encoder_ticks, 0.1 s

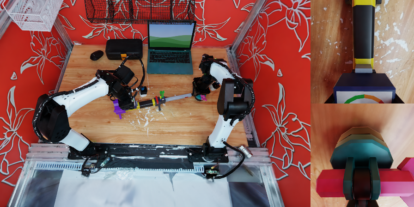R joints 2 109 79 -62 -13 77, 333 -258 54, -5 22 -97, -97 -24 0, 13. L joints -34 89 66 -54 10 40, 241 98 101, 8 -27 -96, -97 -25 -1, 60. Camera -154 -33 869, 46 0 -89, 2 -100 1
2071,3288,2946,1343,1906,2925,13,1659,3060,2798,1433,2164,2506,60

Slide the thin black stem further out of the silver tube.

2072,3292,2940,1346,1900,2926,0,1657,3062,2789,1430,2153,2507,54
